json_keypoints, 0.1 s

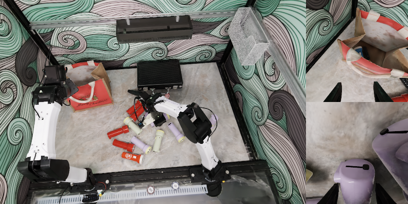R 312 -64 19, 4 -8 -100, 91 40 0, 55. L 380 358 302, 60 29 -75, 55 -82 13, 46. Camera -111 -27 979, 50 -2 -87, -7 -100 -2
{"right": {"points": [307.8, -55.0, 138.2, 277.9, -79.3, 18.4, 346.8, -48.8, 18.7]}, "left": {"points": [307.9, 324.0, 391.8, 397.9, 331.1, 306.1, 361.2, 385.6, 297.7]}}

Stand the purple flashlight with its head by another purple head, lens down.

{"right": {"points": [307.6, -55.2, 137.9, 278.0, -79.4, 18.2, 346.2, -49.2, 18.5]}, "left": {"points": [307.8, 323.9, 391.7, 397.7, 330.9, 305.9, 361.2, 385.3, 297.5]}}
